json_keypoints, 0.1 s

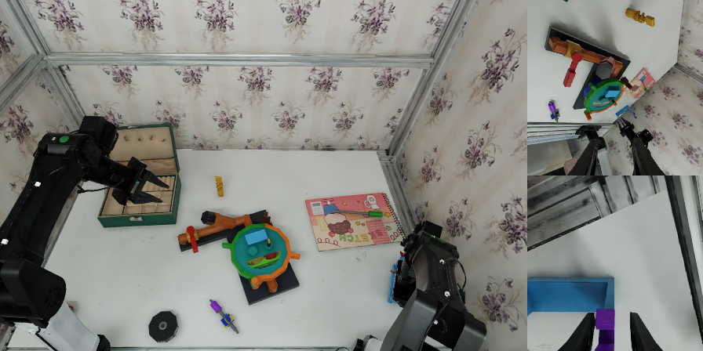R 162 -438 62, -7 -16 -98, -92 39 1, 32. L 343 180 265, 18 -62 -76, 71 -45 54, 31. Camera -113 -62 867, 65 -1 -76, 0 -100 2
{"right": {"points": [171.3, -418.6, 180.3, 186.2, -447.9, 62.0, 138.5, -427.9, 62.3]}, "left": {"points": [321.5, 254.6, 356.1, 361.5, 168.5, 278.5, 325.3, 191.7, 250.9]}}

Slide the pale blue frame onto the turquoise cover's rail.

{"right": {"points": [172.5, -418.8, 181.6, 188.3, -448.1, 63.3, 139.8, -427.9, 63.5]}, "left": {"points": [321.4, 254.4, 356.0, 361.4, 168.3, 278.3, 325.3, 191.4, 250.8]}}
